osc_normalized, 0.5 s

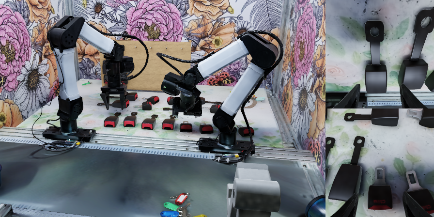R 140 -143 67, 61 8 -79, 12 -99 -1, 67. L 182 172 66, -16 -4 -99, 5 -100 4, 59. Camera -1079 -254 595, 91 16 -38, 17 -99 0

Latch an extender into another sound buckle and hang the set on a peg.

[0.000, 0.000, 0.000, 0.000, 0.000, 0.000, -0.48, -0.001, 0.000, 0.003, 0.007, 0.000, 0.002, -0.31]
